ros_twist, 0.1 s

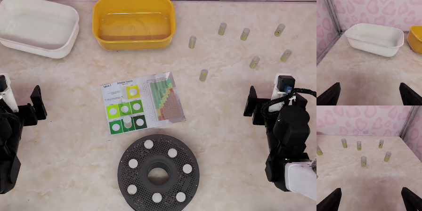R 381 -317 100, 93 -11 -35, -9 -99 7, 93. L 377 329 103, 93 9 -36, 10 -99 2, 93. Camera 20 -6 877, 38 -2 -92, -1 -100 2

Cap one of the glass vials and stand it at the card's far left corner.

right_twist: {linear: {x: 0.033, y: 0.070, z: -0.001}, angular: {x: 0.01, y: -0.03, z: 0.33}}
right_gripper: {position: 0.054}
left_twist: {linear: {x: -0.026, y: -0.064, z: 0.005}, angular: {x: -0.09, y: 0.23, z: 0.09}}
left_gripper: {position: 0.053}
